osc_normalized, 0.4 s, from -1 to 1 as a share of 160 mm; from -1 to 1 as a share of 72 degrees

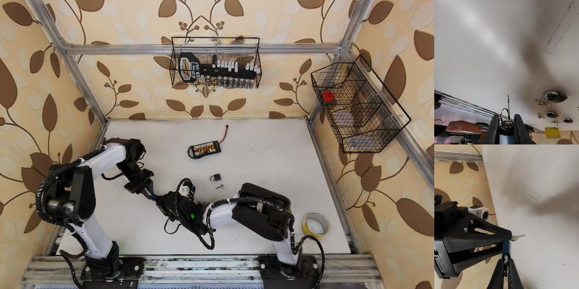R 219 164 100, 53 75 -40, -24 -32 -92, 3. L 246 205 85, -27 -32 -91, 80 -60 -3, 12. Camera -156 -61 892, 63 0 -78, -1 -100 -1

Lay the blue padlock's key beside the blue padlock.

[-0.026, -0.043, 0.020, 0.000, 0.000, 0.000, 1.00, 0.078, 0.103, -0.053, 0.000, 0.000, 0.000, 1.00]
